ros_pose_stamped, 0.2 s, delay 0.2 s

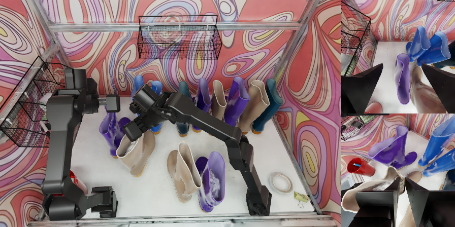R 232 167 284, 30 57 -76, 76 -63 -17, 8. L 287 312 348, 71 1 -71, 2 -100 0, 86. Camera -208 43 874, 64 0 -77, -1 -100 -1
right_pose: {position: {x: 0.2325, y: 0.1666, z: 0.2836}, orientation: {x: -0.862, y: -0.373, z: -0.268, w: 0.214}}
right_gripper: {position: 0.0084}
left_pose: {position: {x: 0.2874, y: 0.3121, z: 0.3482}, orientation: {x: -0.924, y: -0.012, z: -0.382, w: 0.002}}
left_gripper: {position: 0.0860}

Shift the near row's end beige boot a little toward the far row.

right_pose: {position: {x: 0.2387, y: 0.1720, z: 0.2667}, orientation: {x: -0.868, y: -0.370, z: -0.257, w: 0.207}}
right_gripper: {position: 0.0360}
left_pose: {position: {x: 0.2874, y: 0.3121, z: 0.3482}, orientation: {x: -0.924, y: -0.012, z: -0.381, w: 0.002}}
left_gripper: {position: 0.0856}
